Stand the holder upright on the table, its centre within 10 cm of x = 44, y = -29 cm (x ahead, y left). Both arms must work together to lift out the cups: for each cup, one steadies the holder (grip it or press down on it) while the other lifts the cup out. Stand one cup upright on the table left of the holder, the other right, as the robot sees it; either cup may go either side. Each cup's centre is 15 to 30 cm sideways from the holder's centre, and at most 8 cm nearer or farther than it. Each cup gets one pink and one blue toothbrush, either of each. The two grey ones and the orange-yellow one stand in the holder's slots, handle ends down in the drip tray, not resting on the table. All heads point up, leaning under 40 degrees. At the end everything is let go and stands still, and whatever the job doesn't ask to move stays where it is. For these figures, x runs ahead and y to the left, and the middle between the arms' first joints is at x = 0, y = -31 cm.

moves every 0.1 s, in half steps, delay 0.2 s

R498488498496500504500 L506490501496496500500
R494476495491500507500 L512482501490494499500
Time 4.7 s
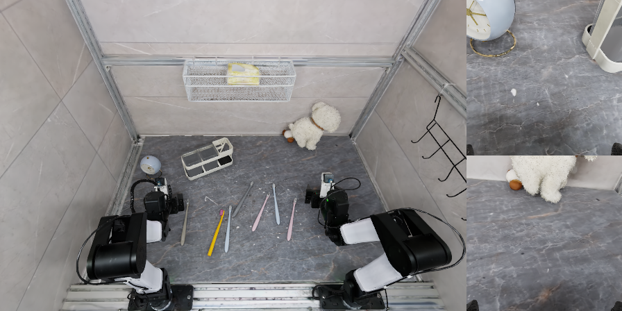C550 R593699377510536593599489494095 L435711373490555583599500512095

R475464507494500519500 L520460522490488497500
R455454523498500532500 L519438548492480497500
R449470526498498536500 L513442550492478497500
R445486524496498538500 L509452549490476497500
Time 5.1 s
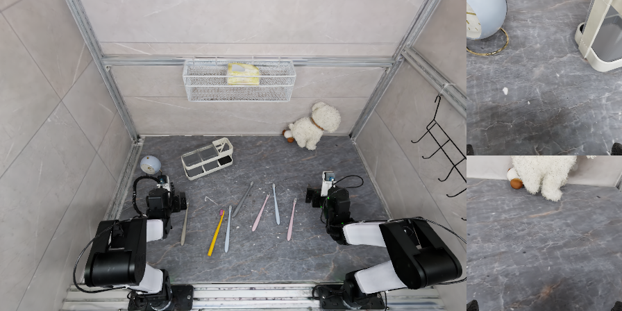C550 R592696377508539592600492494095 L439708374490558581599499513095

R443492524496500538500 L505466547488476497500
R434492531496498538500 L510466555488476497500
R449494526497500530500 L505480541488482499500
R449494526498500532489 L503478543490480499460
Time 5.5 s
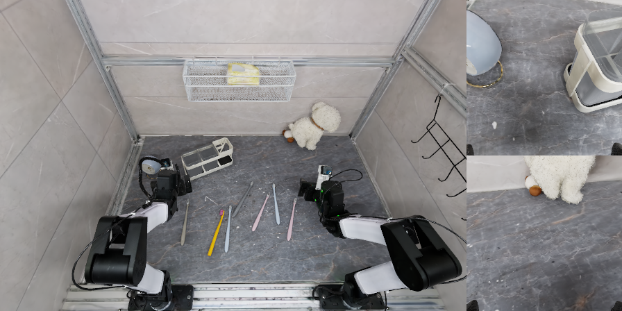C550 R583694381500541591600509496095 L443698385485559579598497521095

R441496528498500534489 L505476547488480499460
R430496532498498538494 L511466560490480499460
R419492537497496542500 L513458562492478497469
R417490539497496546500 L510462555490476497479
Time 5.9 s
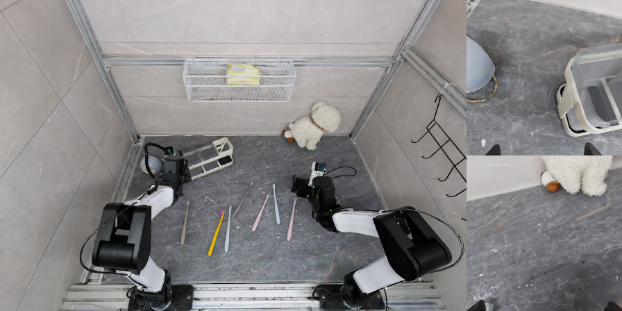C550 R574695384493543590597523497085 L445693394481562576596496528051

R428490534496498540500 L504478539488478499494
R426492534496498540500 L501486528488478499500
R422494536495498542500 L500492520488478499500
R430496532496498538500 L500494516490480499500
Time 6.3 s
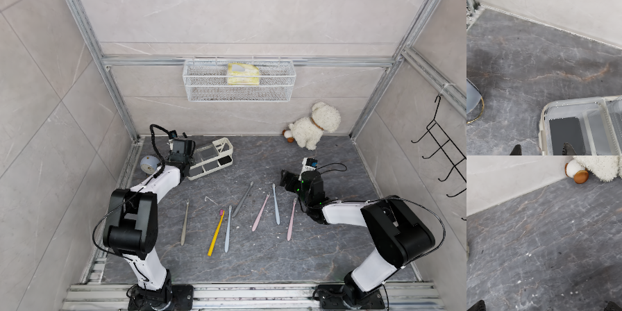C550 R563696390483543589591541498085 L449686405476563574593494535025

R426494532496496540500 L499494510494486501500
R420490535497496544500 L496498504498492504500
R426486534498498538500 L494500501498494504500
R420484535499496542500 L496498504
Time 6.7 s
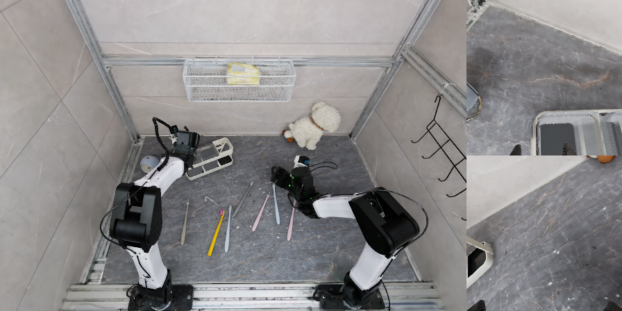C550 R553697393476543587584554497085 L450684408473566570591493541025

R417482537499496544500 L496498504
R428482534500498540500 L495498506
R424484536499498542500 L495498506
R417482537499496544500 L495496506
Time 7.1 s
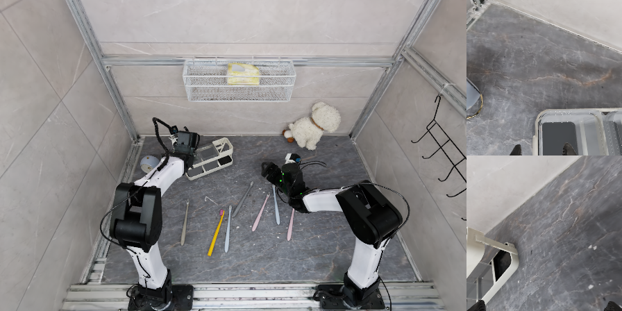C550 R541698398466541585572569496085 L449684408473566570591493542025

R426482536502496540500 L498496504
R422482534499496542500 L498496502
R418482533499496544500
R426480532500496540500
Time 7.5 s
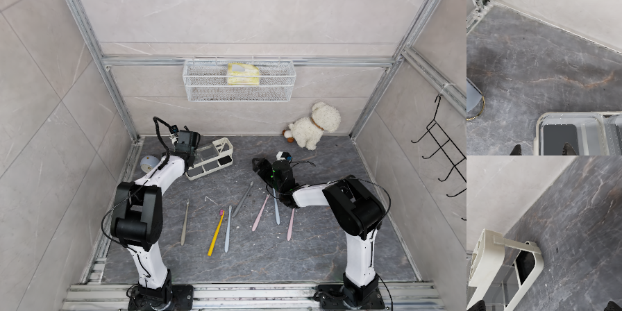C550 R530699403458537583559581494085 L449684408471566569590495543025

R428482528500496540500
R439482525500496538500
R441482528502496538500
R447482522502496536500
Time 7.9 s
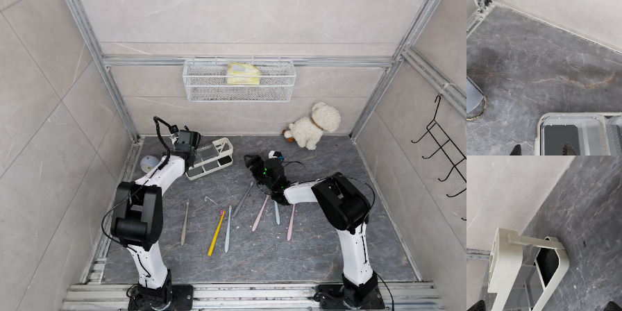C550 R519700407451531581544590492085 L449684408470566569590495544025

R454482517500496534500
R460480516500496532500
R464480514503496528500
R471480511503498525500
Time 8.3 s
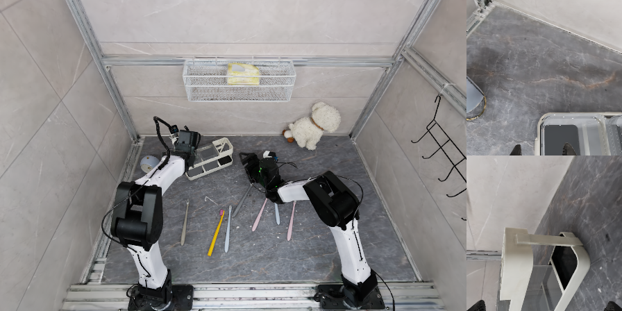C550 R513700410446525580530595490085 L449684408470566569590495544025

R471484509503496525500
R471486509503496528500
R469486511503496530500
R473488509501496526500
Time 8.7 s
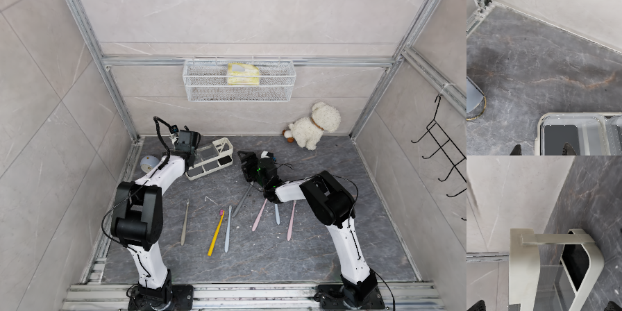C550 R510700412444521580520597489085 L449684408470566569590495544025

R479484506504496521500
R483480504504498515500
R485478504507498511500
R485482504507498507500
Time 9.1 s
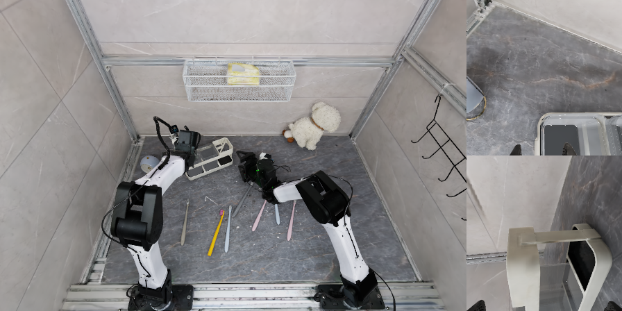C550 R508701413441517579511599487085 L449684408470566569590495544025

R487484505508498505500
R490488503506498505500
R494496499
hold
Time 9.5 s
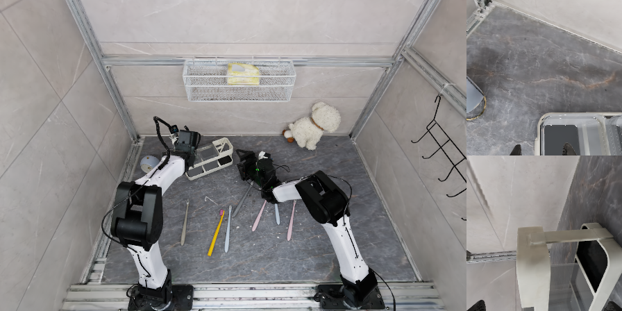C550 R507699413441514579508599489085 L449684408470566569590495544025

hold
hold
hold
hold
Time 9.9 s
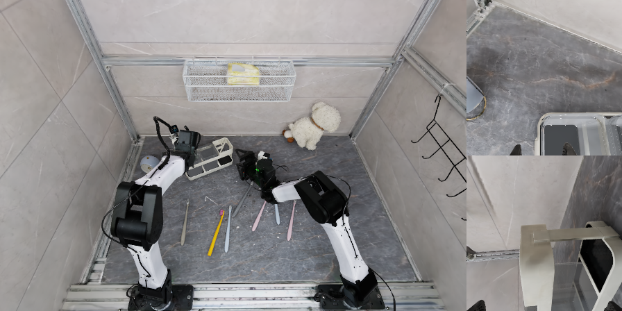C550 R506698413440512579507599490085 L449684408470566569590495544025

R486498517504500502500 L499516506498500500500
R472496535508500505500 L497532510494500501500
R462496548511500507500 L496548514492500501500
R462498550511500507500 L494556513490500501500
R471502539509500505500 L495550511492500501500
R478502532508500505500 L494538513494500501500
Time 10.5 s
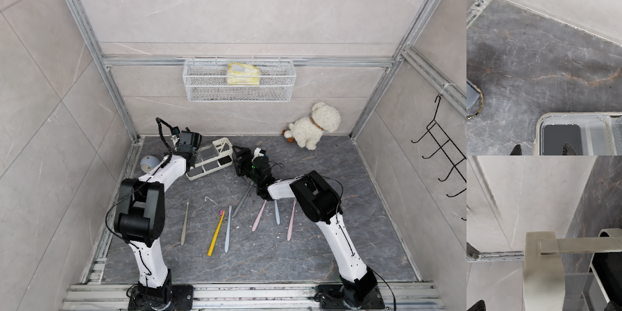C550 R501697419439506579503600495085 L449689409470568566590497544025

R490502517 L495524511
R495500508 L493516511498500500500
L493508507
L493504505
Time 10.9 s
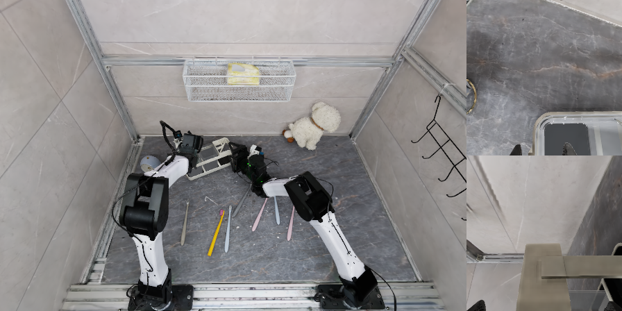C550 R498698424439501579501600499085 L449696410469571563590500544025

R500498500500500500460 L496504504
R500500500500500500460 L496504502
R500500500500500500460 L496504502
R500498500500500500475 L496504502
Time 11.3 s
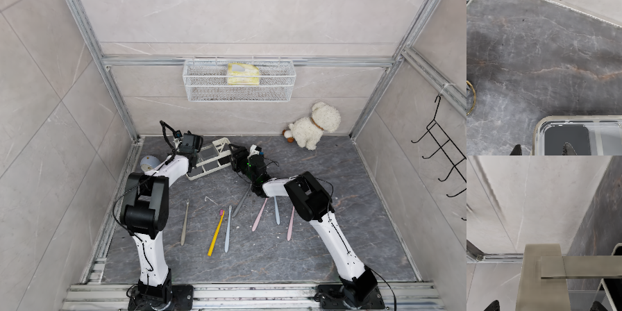C550 R498698424439501579501600499065 L449696411469571563590500544025

R500500500500500498485 L498504502
R500502500498500498488 L500504500
R500502500498500498488
R500502500498500498488
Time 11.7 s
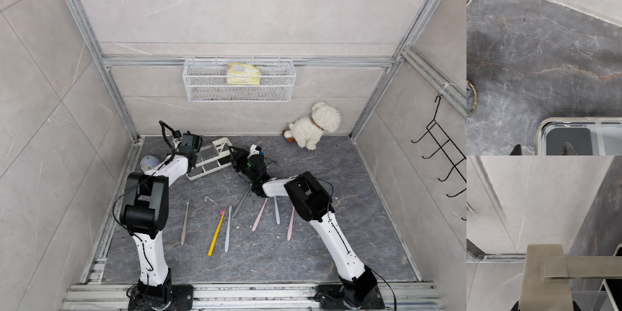C550 R498697424439500579500600500033 L448696411469571563590500544025

hold
hold
L500500500500500500475
L500502500500500500475
R500500500 L500504496498500500492
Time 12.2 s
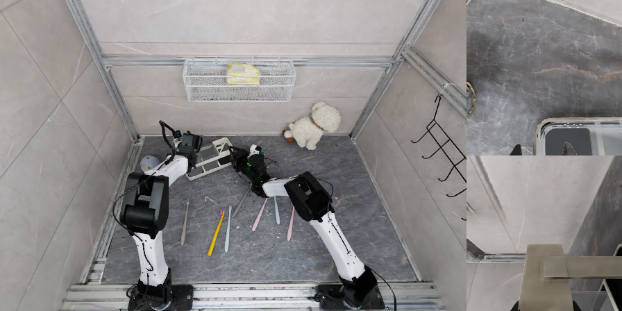C550 R498697424439500579500600500033 L448696411469571563590500544017

R500498500 L501506494
L499490490494500501500
L500476486492500501500
L500446484492500501498
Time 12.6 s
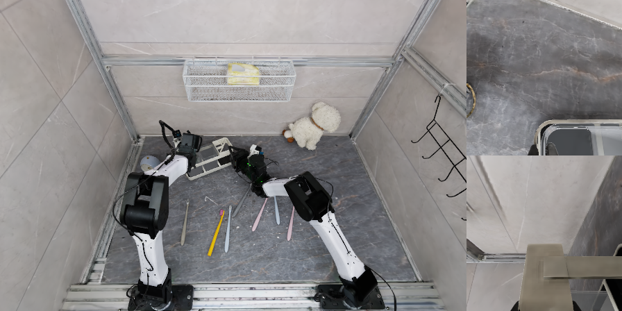C550 R498697424439500579500600500033 L448696412469571564590500544003

L500418486494500501498
L500412486
L500400486
L498392482
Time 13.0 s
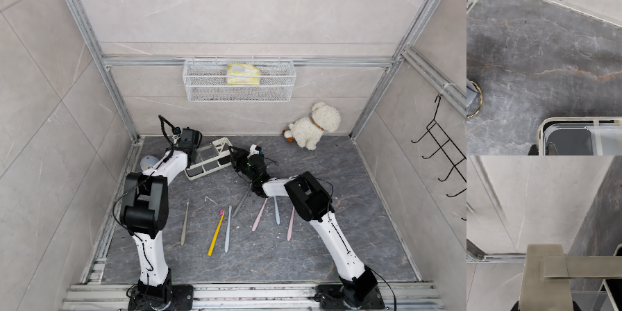C550 R498697424439501579500600500033 L448691411469573560590502544003

L500388484
L501386488506500499498
L501390488508502499498
L486416478508508499498
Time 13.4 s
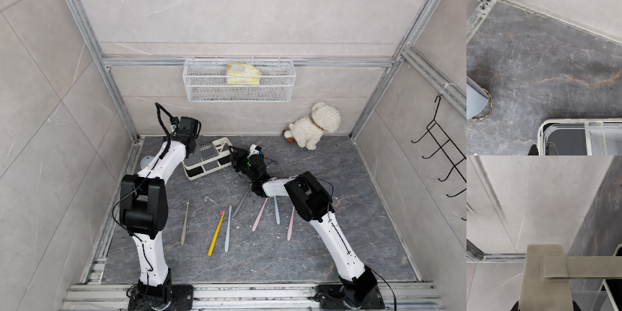C550 R498697424439501579501600499033 L448681412469574560590503544003

L469438468508514499498
L447454454506522501498
L429464448506526501498
L442466459508526501498
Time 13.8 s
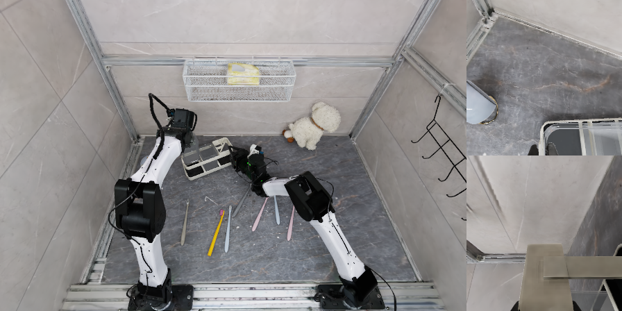C550 R498697424439501579501600499033 L446671411472573563592501540003

L449470466512528501498
L453478469514528502498
L455484467514528502498
L466506478514528502498
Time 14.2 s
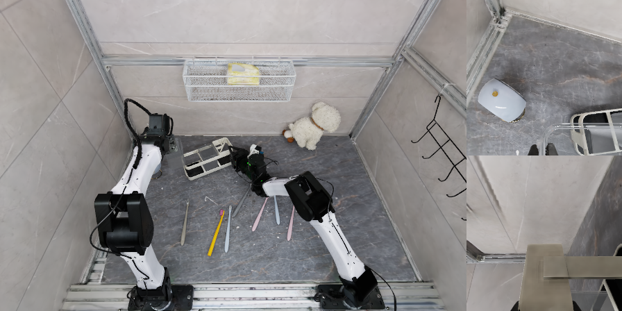C550 R498697424439501579501600499033 L433670403477573564595501532003

L481524490516528502498
L498534500516526502498
L508542505514528502498
L509538509516530502498
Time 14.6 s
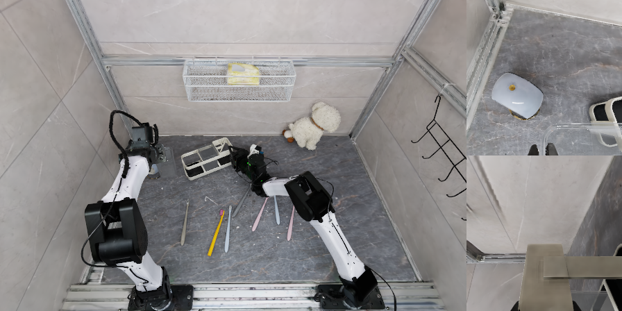C550 R498697424439501579501600499033 L425678398484574566597501523003

L507524513516524502498
L507534511514526502498
L509544513510528499498
L507552509508522499498
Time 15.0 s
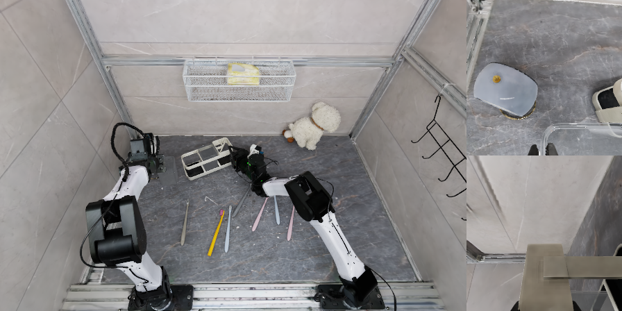C550 R498697424439502579501600499033 L425687397492573568599501511003

L504552504504514498498
L508534503506508499498
L508520505506506499498
L506506505508504499498
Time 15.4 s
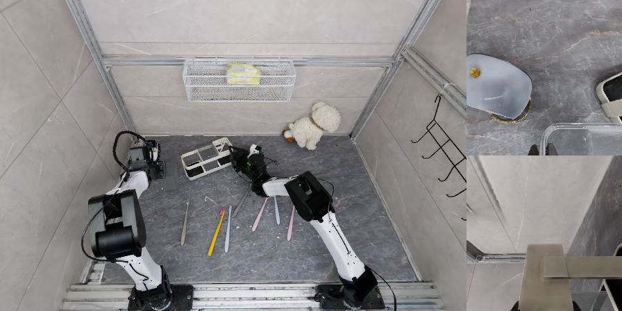C550 R498697424439502579501600499033 L425697396498573568600501503003

L506504503506502499498
L504504500
L504504498
L506506497500502498522
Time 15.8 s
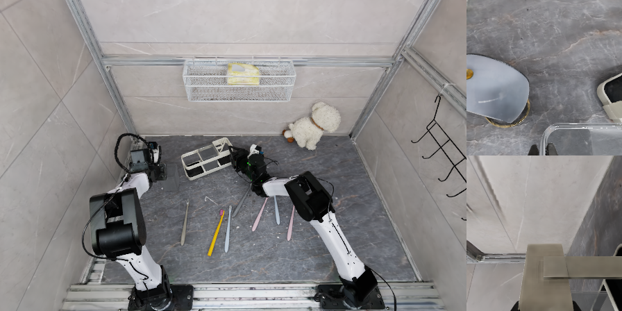C550 R498697424439502579501600499033 L426698397498572570600501502003

L507508495498502498522
L503488490498500498516
L502470486496498498500
L515444494502490496500
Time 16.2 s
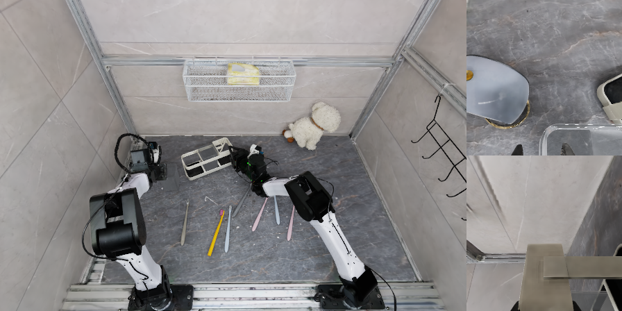C550 R498697424439502579501600499033 L426698397498571570600501502024

L526414505508482497500
L523406511514480500500
L542420523516476500500
L551446528516472500500
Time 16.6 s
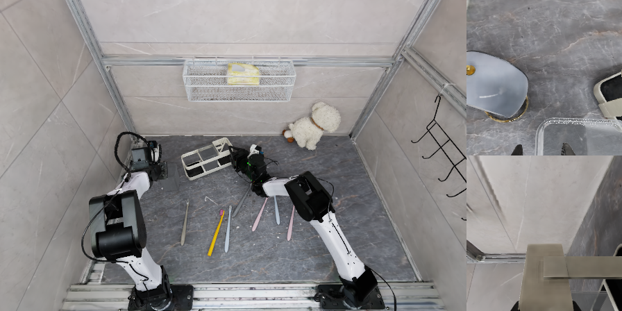C550 R498697424439502579501600499033 L428694397497572569600500505024

L561464533514470500500
L564464539516470500500
L557466547518468500500
L553472546516466500500
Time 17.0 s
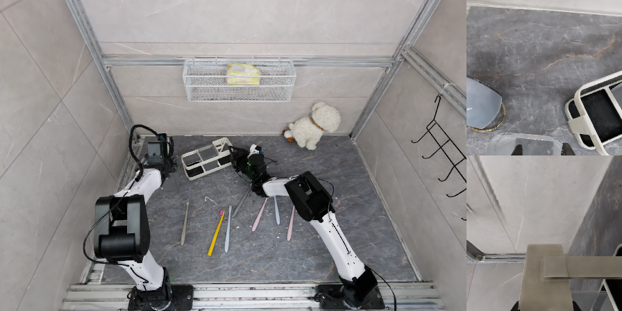C550 R498697424439502579501600499033 L439688401492568573599500511024

L555476544516468498500
L556474542516468498500
L550472538516470498500
L527474525514476500500
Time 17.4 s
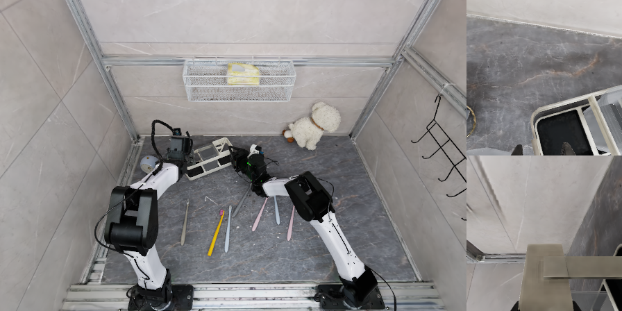C550 R498697424439502579501600499033 L452687408485564575598499520024

L518478520512476499500
L516482518512476501500
L520482520512478501500
L522484517510480501500
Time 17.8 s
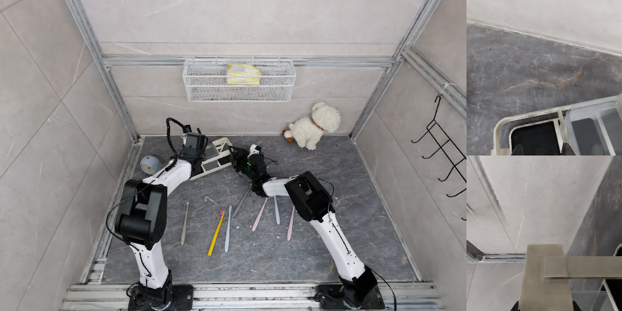C550 R498697424439502579501600499033 L460685413480560577596497528024

L517484512508484501500
L509484509508482501500
L503488506508482501500
L506490505506482501500
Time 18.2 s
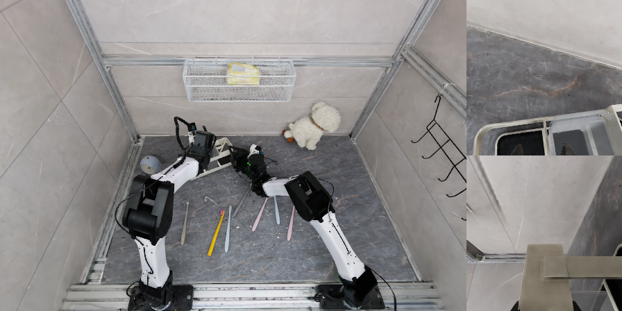C550 R498697424439502579501600499033 L464684416476557578595496532024

L509492505506484501500
L509490505506484501500
L506490503506486503500
L500492500504488502500
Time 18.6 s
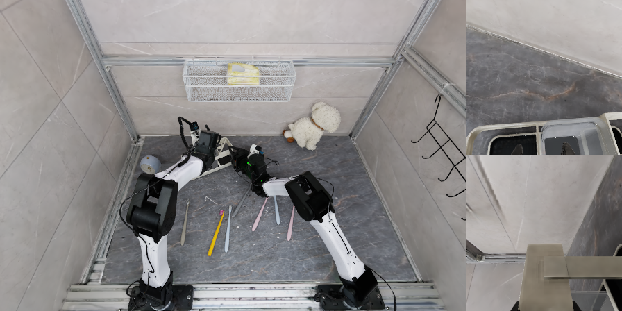C550 R498697424439502579501600499033 L466683417472555579593494537024

L496494498502490502500
L494494497502490502500
L494492497502492502500
L494494497502492502500
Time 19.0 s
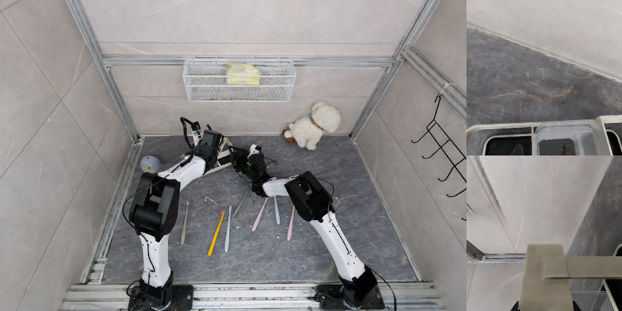C550 R498697424439502579501600499033 L467683418470554579592493539024

L496496498500494502500
hold
hold
hold
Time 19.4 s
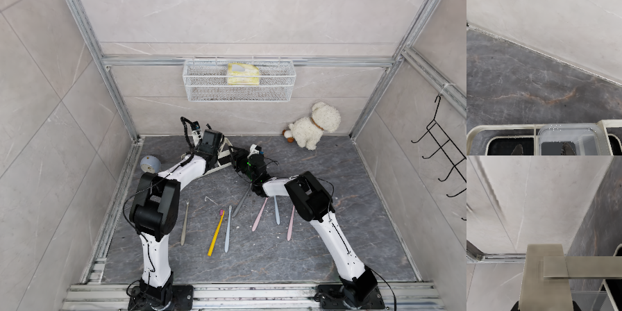C550 R498697424439502579501600499033 L466682418468553578591493542024

hold
hold
hold
L500516504498500502500
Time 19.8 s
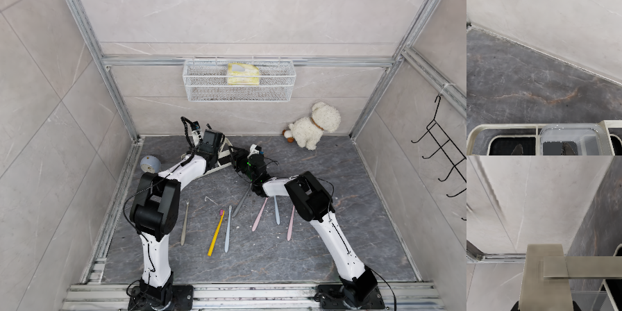C550 R498697424439502579501600499033 L466682418466553578590494543024

L497530508496500502500
L495546511492498503500
L492550513492498503500
L490540513494498501500
L491532511496498502500
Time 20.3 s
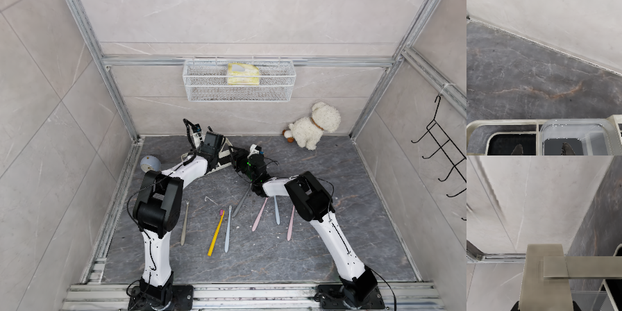C550 R498697424439502579501600499033 L466688418465556575590497543024

L493518511
L491510511500498500500
L491504509
L491504507
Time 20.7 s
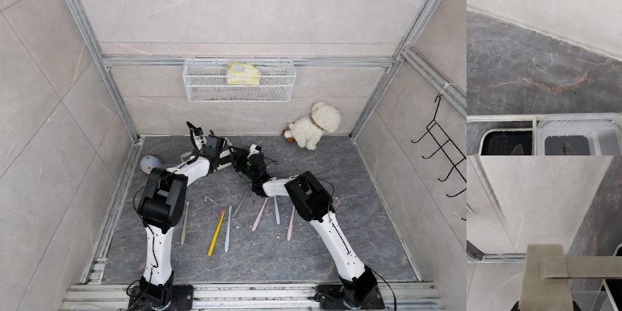C550 R498697424439502579501600499033 L466694419465558573590500543024

L491502505
L490502503
L490502503
L490502503
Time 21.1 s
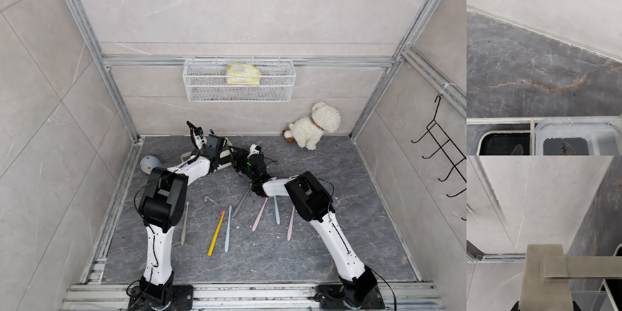C550 R498697424439502579501600499033 L466694420464558573590500544024

L492502503500498500477
L496502502500500500477
L500502502500500500492
L502502500
hold
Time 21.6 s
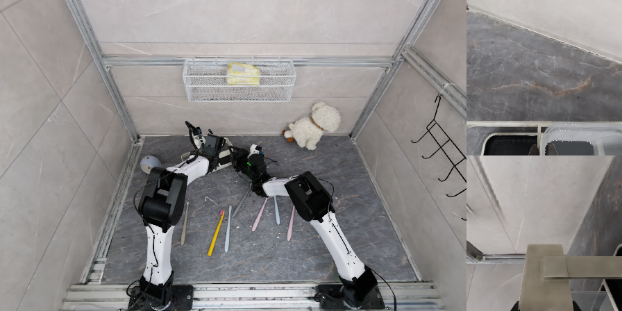C550 R498697424440502580501600499033 L465694420463558573589500545002

hold
L502502500
L502504498
L500492496498502500499
L501480494496502502499
L501454492
L499430490494502501499
L497404492
L497384492
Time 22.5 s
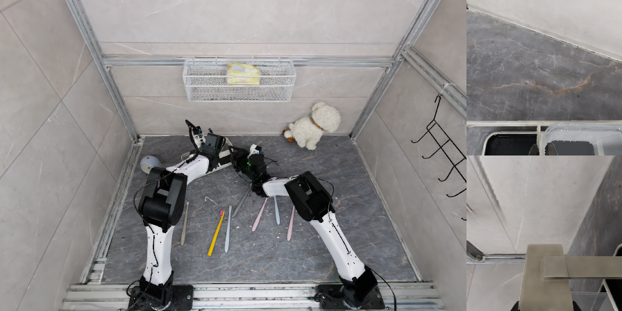C550 R498697424439502580501600499033 L465693420463559572590501544002

L499382492504500500499
L497386488506500499499
L498396486506500499499
L498406484506500499499
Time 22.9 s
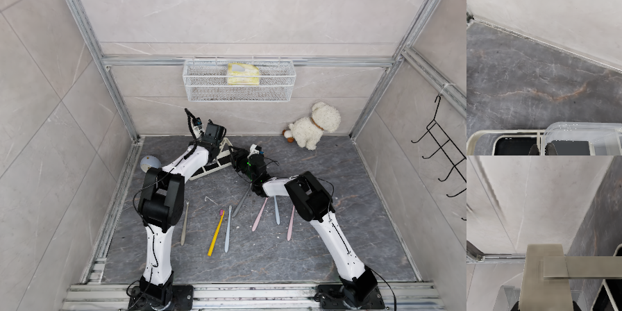C550 R498697424439502580501600499033 L465683421463561570590503544002

L498412486508500499499
L498422486508500497499
L498424486508500497499
L499424488510500497499
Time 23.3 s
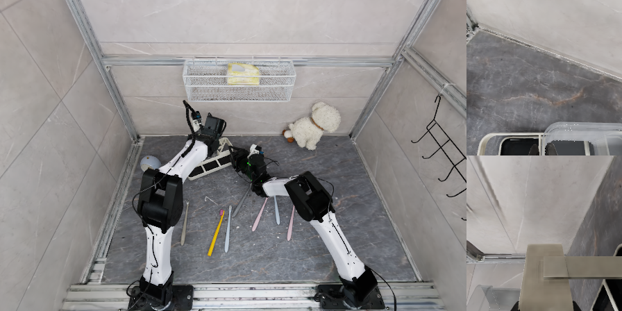C550 R498697424439502580501600499033 L465677421463561570590504544002

L499422488510500497499
L499422490512500497499
L499422490512500497499
L499424490512500497499
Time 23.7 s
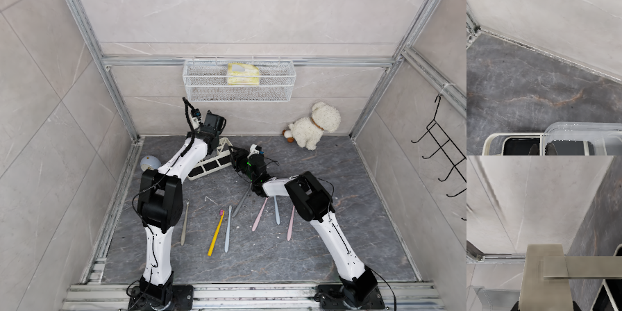C550 R498697424439502580501600499033 L465674421463561570590504544002

L499430488510500497499
L499436488510500497499
L497442488510500497499
L497444488510500497499
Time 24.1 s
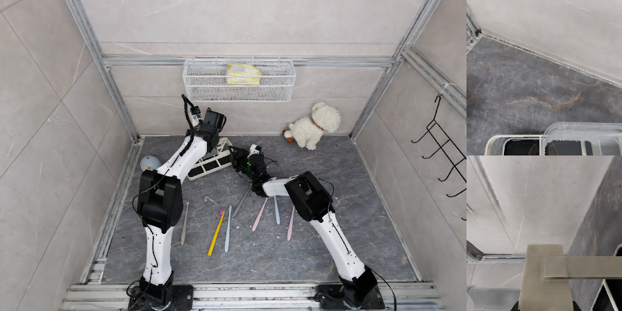C550 R498697424439502580501600499033 L465671421463561570590503544002

L499444488510500497499
L499444488510500497499
L499448490510500497499
L499460494508500497499
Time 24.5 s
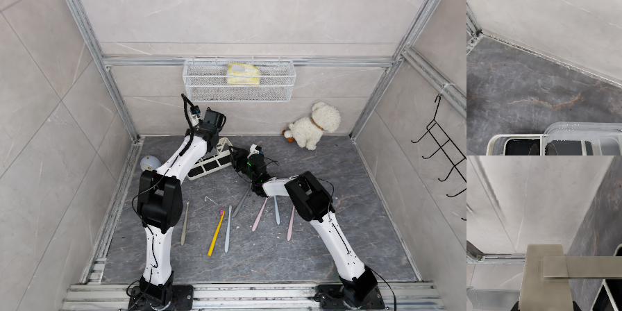C550 R498697424439502580501600499033 L465670421463560571590503544002

L498482498
hold
L502510502
L502512502
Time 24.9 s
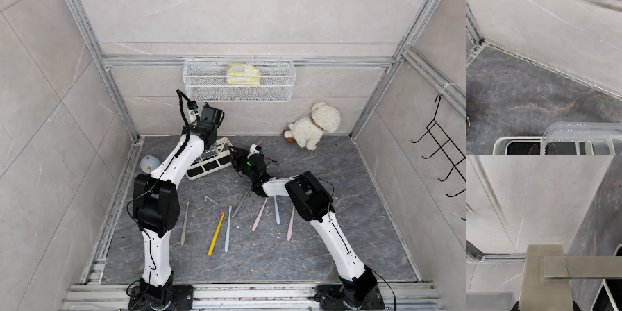C550 R498697424439502580501600499033 L465663420464557573590499545002

L502510502
L500510502
L500510502
L500510502
L502510502
L502510502
L502510502
L500508502
L502510502
L502508502
L502508502
L500508502
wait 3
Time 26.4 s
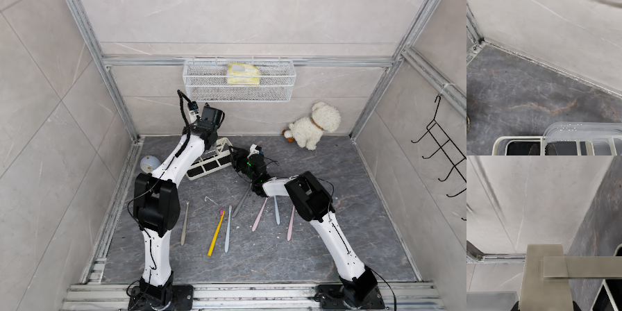C550 R498697424439502580501600499033 L465664420464558573590500545002

hold
R500500500500500500540
R500500500500500500540
R500498500500500502540
R502496500502502502521
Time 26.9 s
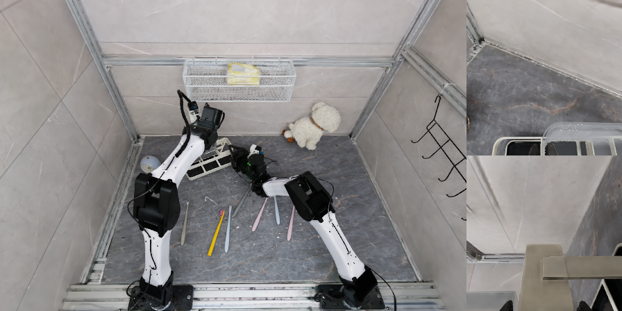C550 R498698424439502579502600499059 L465664420464558573590500545002

R507488495500502502513
R509480489
R519472474498502500500
R526446465500502500500
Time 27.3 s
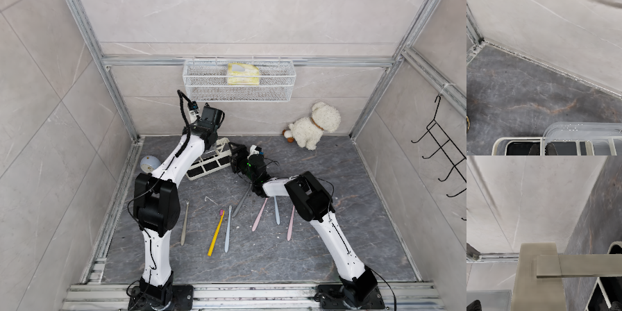C550 R498700423439504579503600497091 L465664420464558573590500545002

R529428459502500502500 L526502501500506502499
R529422461504500502500 L552502502498510502499
R526438465502498498500 L578500505498516502499
R524458468499496494500 L596498507498522502499
